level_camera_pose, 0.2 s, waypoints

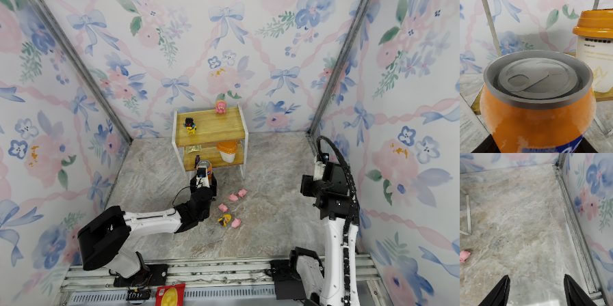R 284 632 357, 11 71 70, 99 0 -15, 55. L -132 704 438, -3 18 98, 100 6 2, 62. Camera 892, -3 78 62, 100 3 0
R571658339511571570599500485055 L467676359497518598600506502062

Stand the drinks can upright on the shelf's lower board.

R571658339510571570599500486055 L470670361498514599600500502051
